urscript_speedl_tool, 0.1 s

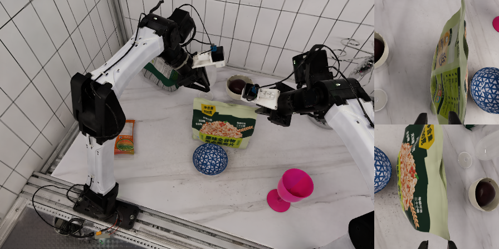R 213 560 425, -41 80 45, 25 -37 89, 17. L 60 564 514, 66 75 -12, -11 -6 -99, 20. Camera 808, 1 84 55, 100 -1 0

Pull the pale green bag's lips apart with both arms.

speedl(in_tool([0.022, 0.080, 0.016, 0.06, 0.10, -0.17]), a=5) # right
rq_move(211) # right
speedl(in_tool([-0.001, -0.004, -0.004, 0.00, 0.00, 0.00]), a=5) # left
rq_move(202) # left
